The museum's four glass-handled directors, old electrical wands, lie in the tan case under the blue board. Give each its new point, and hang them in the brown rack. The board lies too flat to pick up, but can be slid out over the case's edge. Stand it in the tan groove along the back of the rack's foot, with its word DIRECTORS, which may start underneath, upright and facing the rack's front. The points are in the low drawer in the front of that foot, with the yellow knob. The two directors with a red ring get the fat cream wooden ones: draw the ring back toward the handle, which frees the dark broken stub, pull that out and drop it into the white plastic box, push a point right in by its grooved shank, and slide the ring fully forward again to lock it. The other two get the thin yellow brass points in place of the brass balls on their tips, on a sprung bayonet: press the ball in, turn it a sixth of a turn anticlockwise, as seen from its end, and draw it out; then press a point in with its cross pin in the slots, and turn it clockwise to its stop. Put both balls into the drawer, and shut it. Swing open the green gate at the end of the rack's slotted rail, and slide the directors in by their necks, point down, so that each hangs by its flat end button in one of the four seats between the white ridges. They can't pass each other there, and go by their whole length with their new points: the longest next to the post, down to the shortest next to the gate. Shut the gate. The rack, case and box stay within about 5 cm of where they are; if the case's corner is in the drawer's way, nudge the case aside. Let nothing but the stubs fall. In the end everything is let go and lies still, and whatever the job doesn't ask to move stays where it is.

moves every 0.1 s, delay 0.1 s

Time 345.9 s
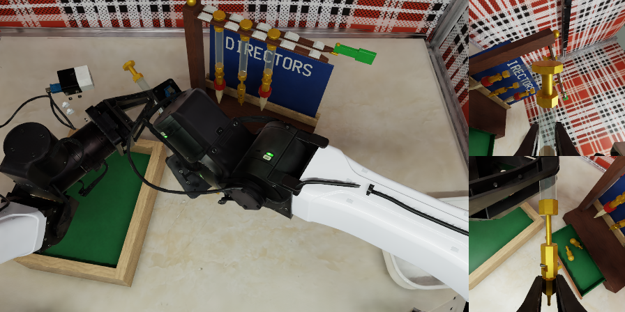C563 R487636323468578554580491560013 L474626342573491568516406469014

R493494508 L503500496
R494494506 L504500495500503500490
R494494505 L505500495500504500490
R495494505497497509500 L506500495500504500490
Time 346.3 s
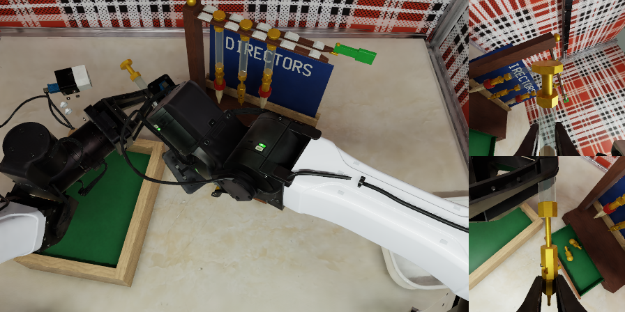C563 R487635323469579553579490560013 L473626343572491569517406470014

R495494505492494515500 L506500495500504500490
R494494504489491520500 L505500495500504499490
R494492503488490523500 L505498494501504499490
R494490502489490525500 L505495493501504499490
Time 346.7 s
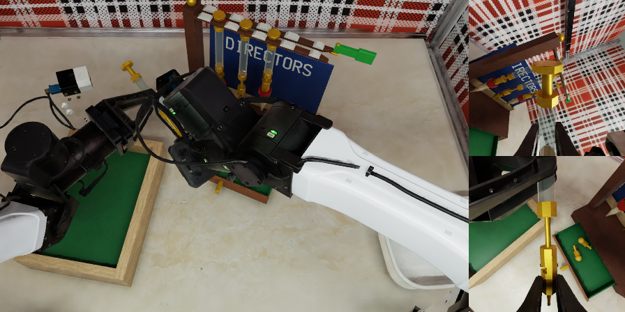C563 R487637324460581542577505564013 L473627343572492569518406471014

R494489502489491525500 L505494493502504499490
R494489502489491525500 L505494493502504499490
R494489502489491525500 L505494493502504499490
R494489502489491525500 L505494493502504499490
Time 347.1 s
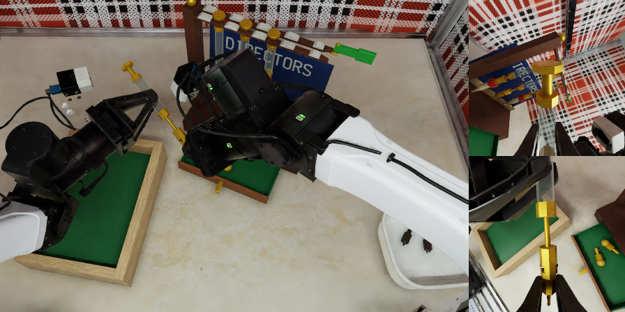C563 R487637323438575523566534567013 L473628343572493569518406471014

R494489503489491525500 L505494493502504499490
R494488503489491524500 L505494493502504499490
R494488503488491524500 L505494493502504499490
R494490503488491524500 L505496493501504499490
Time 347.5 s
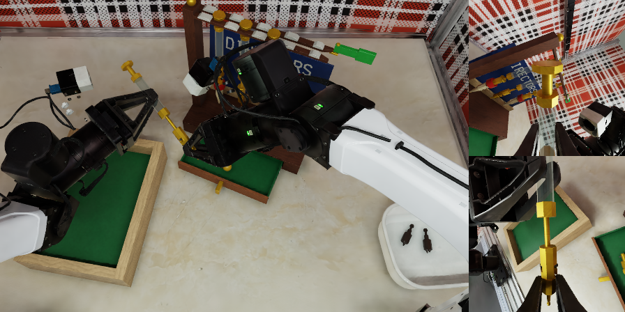C563 R486636323423563506551557565013 L473627343572491569517406470014

R494492503488491525500 L505498494501504500490
R494492504488491525500 L505498494500504500490
R494491504488491525500 L505498494500503500490
R494491504488491524500 L505498494500503500490
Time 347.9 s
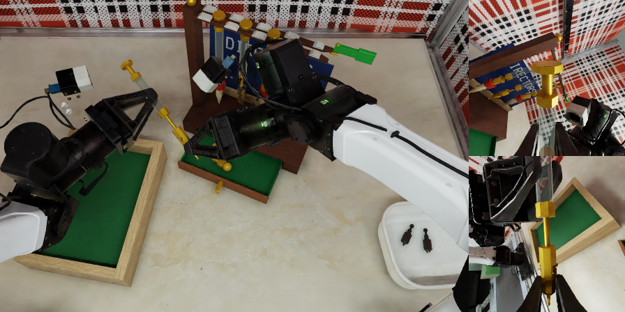C563 R486636323411544490532576556013 L473626343572491569517406470014

R495492504489492524500 L505498494500504500490
R495492505494494517500 L505498494500504500490
R496492504498497511500 L506498494500504500490
R499494500501499506500 L506498493501504500490
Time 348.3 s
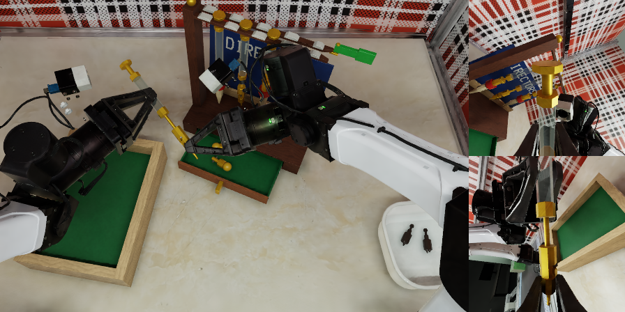C563 R486636323406527480515587548013 L473627343571491569517406470014

R503497497502500504500 L507498493501504500490
R504497495503501503500 L507498492501504500490
R506498492503501501500 L507498492500504500490
R508498491503502498500 L507497493500504499490
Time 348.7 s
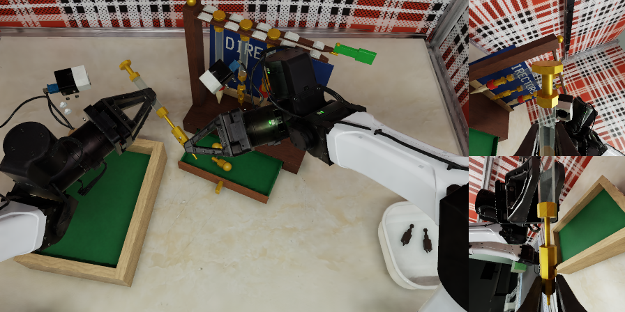C563 R486636323405525480512586549013 L473627343572492569517406470014

R508499490503503496500 L505497494500503499490
R508500490503503496500 L503497496
R508501489503503496500 L501498498
R507502491503502497500 L498499500
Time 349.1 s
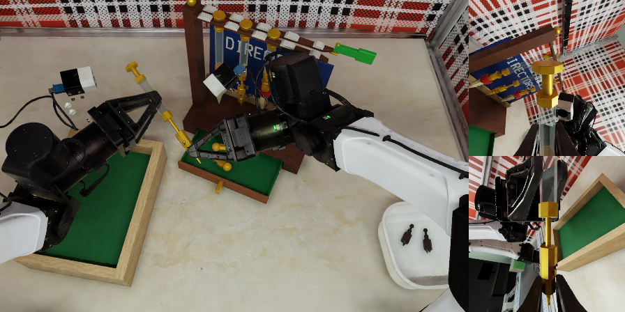C563 R488635321405527481514585551013 L475626341575491565516406469014

R506503494502502497500 L496499502
R505503495501502497500 L495500503
R505503496500502497500 L495500504
R504504496500502497500 L495500504
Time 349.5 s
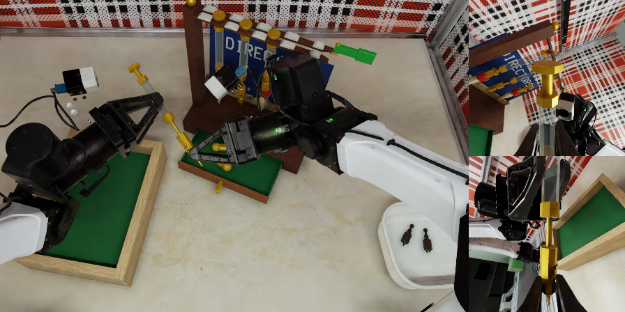C563 R488635320406527482514584552013 L476626340576491564515406469014

R504504496500502497500 L495500503
R505504496500502497500 L496500503
R504504496 L496500504
R503504498 L496501504
R503504499 L495501504
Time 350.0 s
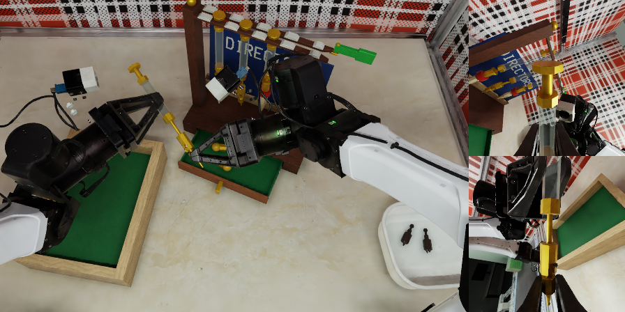C563 R488635319406529483516583553013 L476626340576491564514406469014

R503504499 L496501504
R502503499 L496501504
R502503500 L497500504
R502503500 L497500503
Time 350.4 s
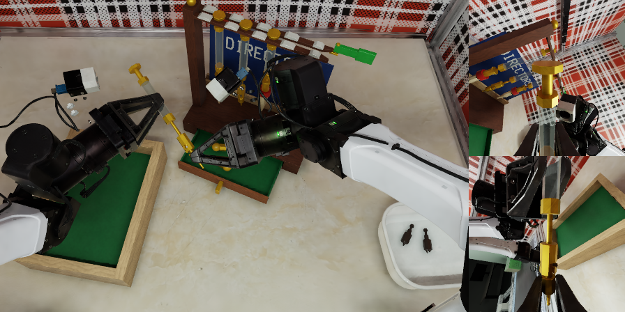C563 R488635319406529483516583553013 L476626340576491564515406469014

R502502500 L497500503
R502503500 L497500503
R502502500499500500522 L498500503
R501502500499500500522 L498500503
R500500499499500500514 L498500503
R496495496501498502500 L498500502
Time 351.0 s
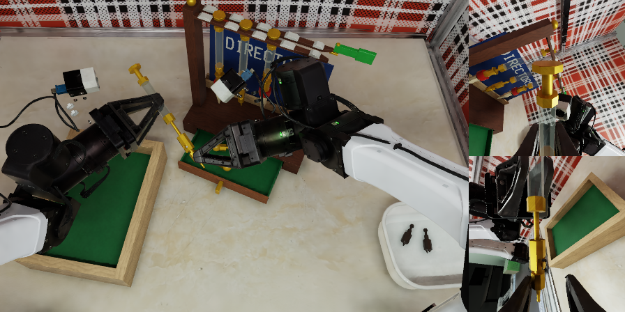C563 R490637320406531486520583552034 L476626340576491564515406469014

R496495496501497502500 L498500502
R496495496501497502500 L498500502
R496495497501498502500
R497495498501498502500
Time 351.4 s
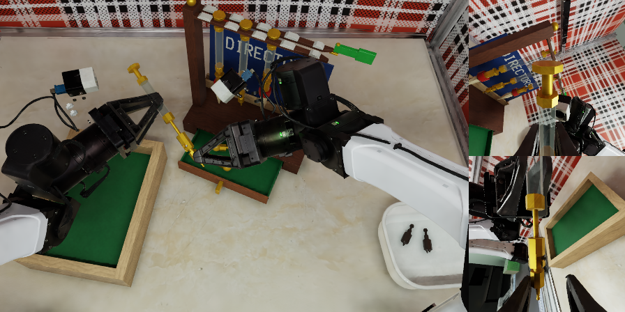C563 R490638320406532486520583551035 L476626340575491565515406469014

R507492500501498502500
R516489501501498502500
R529486502502499501500
R539481504503500501500
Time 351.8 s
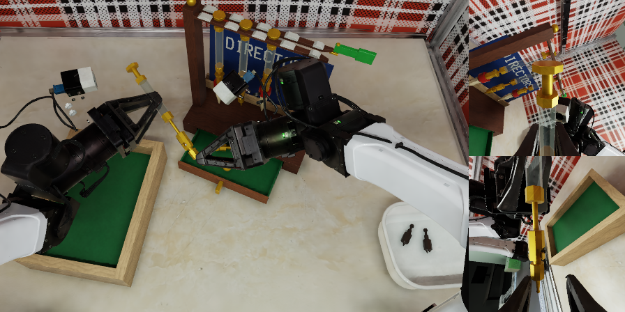C563 R492638320406531484520584551035 L475626341575491565515406469014

R545480503506503497500
R545481498508504494500
R538484494508504492500
R537489494508505490500 L516499498500498505490
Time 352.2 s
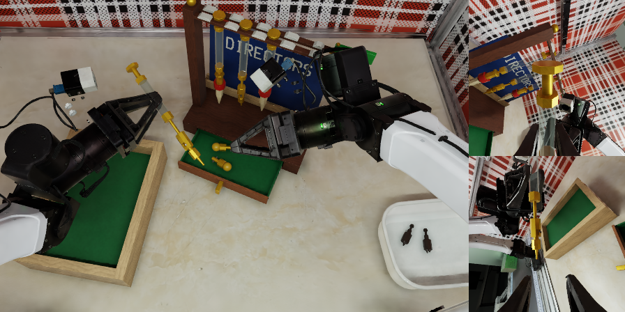C563 R508632322407536492526580554035 L475626341575491565515406469014

R537493496508506489500 L530497497501495510490
R540495498508507487500 L542495496501493514490
R529496498506505490500 L532495498501494512490
R529494498507505490500 L527500503501490514490
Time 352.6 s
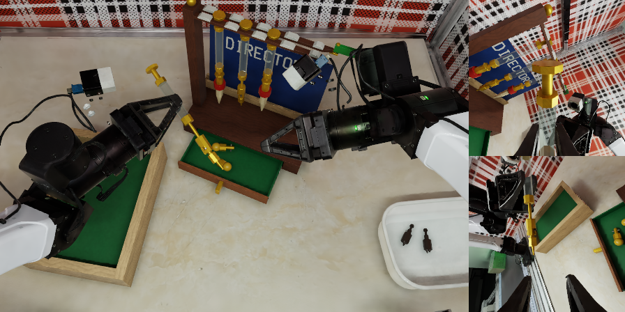C563 R519630323411545502538573557035 L487623337575495565522408467014

R533495498508506489500 L527505505500488516490
R539493499509508488500 L535504504500488518490
R544491501510509487500 L540501501503489518490
R545491500511509487500 L538503505505488519490
